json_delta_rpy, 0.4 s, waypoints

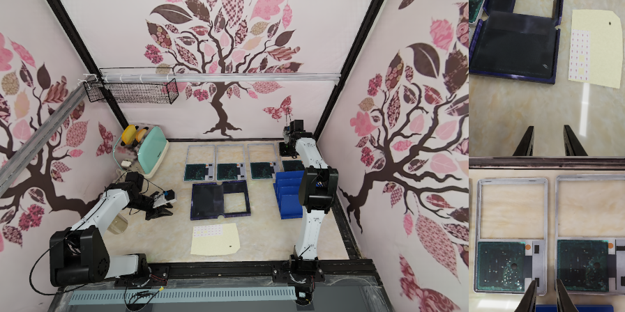R 518 -326 135, 46 6 -89, 4 -100 -5, 19. L 226 219 112, 10 -60 -80, -98 -18 2, 29. Camera -127 -62 892, 64 0 -77, -2 -100 -1

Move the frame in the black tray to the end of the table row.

{"right": {"position": {"x": -28.3, "y": -1.4, "z": 47.9}, "rotation": {"roll": -2.6, "pitch": -1.1, "yaw": -1.4}}, "left": {"position": {"x": -0.2, "y": 0.1, "z": -0.1}, "rotation": {"roll": 0.0, "pitch": 0.0, "yaw": -0.1}, "grip": 0.31}}
